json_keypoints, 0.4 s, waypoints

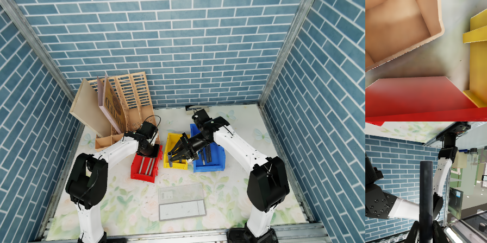R 263 -1 259, -36 90 -24, -93 -37 -1, 14. L 400 105 37, 24 -16 -96, -25 -96 10, 16. Camera -61 -36 888, 62 -2 -79, -6 -100 -2
{"right": {"points": [306.1, -109.6, 287.5, 279.0, 5.0, 259.0, 247.3, -7.6, 258.6]}, "left": {"points": [371.6, 124.8, 151.6, 395.6, 88.0, 38.5, 404.5, 122.5, 34.8]}}

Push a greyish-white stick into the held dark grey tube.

{"right": {"points": [306.1, -109.6, 287.4, 272.3, 2.4, 258.9, 253.8, -5.0, 258.7]}, "left": {"points": [372.5, 122.2, 132.8, 394.9, 85.6, 19.3, 403.5, 119.7, 15.6]}}
